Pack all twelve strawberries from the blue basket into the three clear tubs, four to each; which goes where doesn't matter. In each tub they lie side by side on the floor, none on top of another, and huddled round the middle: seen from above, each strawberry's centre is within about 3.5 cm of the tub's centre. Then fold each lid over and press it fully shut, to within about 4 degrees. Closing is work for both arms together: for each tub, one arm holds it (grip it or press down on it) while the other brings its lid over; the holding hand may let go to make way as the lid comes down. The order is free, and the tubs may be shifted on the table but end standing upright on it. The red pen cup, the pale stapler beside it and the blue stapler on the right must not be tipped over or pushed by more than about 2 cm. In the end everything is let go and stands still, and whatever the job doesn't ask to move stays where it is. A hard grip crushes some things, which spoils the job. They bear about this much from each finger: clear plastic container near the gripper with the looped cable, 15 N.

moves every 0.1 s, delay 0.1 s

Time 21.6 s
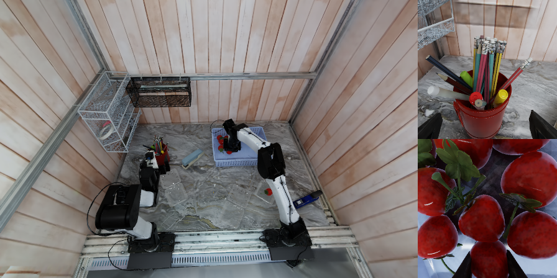C552 R532723403491598517599510494035 L430695374489518598599496511095

R506431490
R513420478501501500500
R526424455500503499500
R534423442501504500500
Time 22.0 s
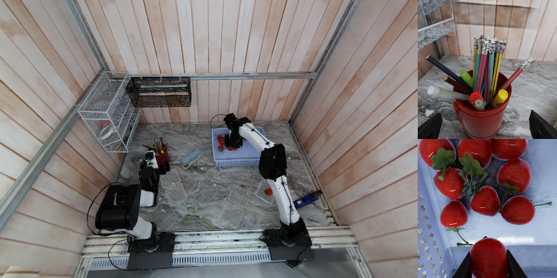C552 R533709400491598516599510494035 L430695374489518598599496511095

R542438431502505500500
R544454432504506501500
R545483434504507500500
R544501438505507501500
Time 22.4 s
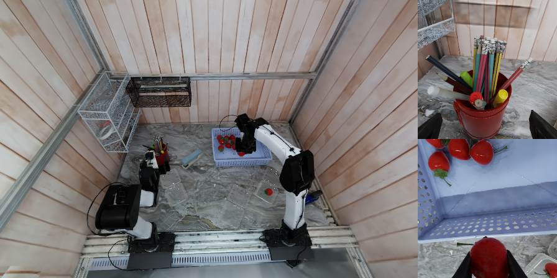C552 R546693376492599513599509490035 L430695374489518598599496511095

R541513443506506501500
R539517447507506501500
R536516451509506502500
R535516453509505502500
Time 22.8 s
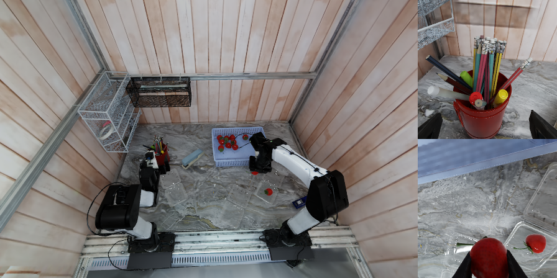C552 R561700352494599511598507484035 L430695374489518598599496511095

R531514460508505501500
R527513465507504501500
R521510473506502501500
R518509477505501500500
